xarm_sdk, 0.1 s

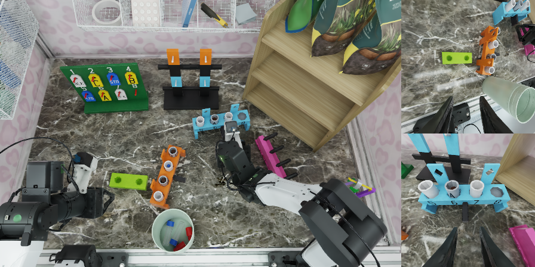R 361 -96 60, 80 12 -58, 15 -99 0, 38. L 163 246 170, 32 -34 -88, -12 -94 32, 42. Camera 21 -1 896, 40 -1 -91, 0 -100 1
right.set_servo_cartesian([360.7, -95.6, 60.2, 179.6, -54.2, 9.0])
right.set_gripper_position(339)
left.set_servo_cartesian([163.0, 245.7, 170.4, 160.1, -20.2, -0.4])
left.set_gripper_position(376)

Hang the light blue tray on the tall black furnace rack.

right.set_servo_cartesian([367.3, -87.9, 61.8, 180.6, -55.1, 9.2])
right.set_gripper_position(330)
left.set_servo_cartesian([163.1, 245.7, 170.5, 160.1, -20.2, -0.5])
left.set_gripper_position(375)
